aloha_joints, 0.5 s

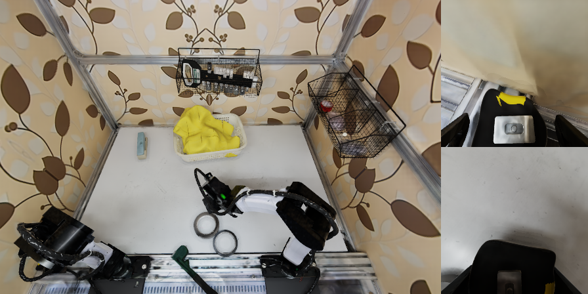R joints 52 95 47 -13 12 18, 252 -35 44, 46 26 -85, 52 -86 2, 76. L joints 64 81 7 26 -34 -28, 29 573 26, -24 77 -60, 96 30 -1, 92. Camera -125 -55 859, 63 0 -77, -1 -100 0
[1.121, 1.411, 0.127, 0.454, -0.591, -0.496, 1.00, 0.903, 1.653, 0.823, -0.219, 0.212, 0.314, 0.82]

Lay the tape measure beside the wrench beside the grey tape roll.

[1.123, 1.418, 0.125, 0.478, -0.586, -0.487, 1.00, 0.973, 1.862, 0.952, -0.085, 0.266, 0.382, 0.38]
